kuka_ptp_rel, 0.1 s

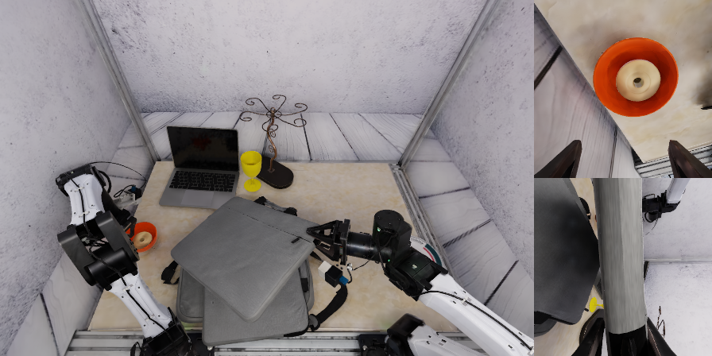R joints 33 51 39 -6 -36 -93, 206 -58 277, 34 91 -24, 20 17 96, 32. L joints 35 114 104 -80 0 61, 304 527 139, -1 0 -100, -43 -90 0, 75. Camera -128 63 876, 66 0 -75, 0 -100 1

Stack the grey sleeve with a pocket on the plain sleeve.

R: PTP_REL {A1 -0.46, A2 -0.81, A3 -2.79, A4 2.47, A5 -0.56, A6 -0.73}
R: GRIP(0.0)
L: GRIP(75.9)
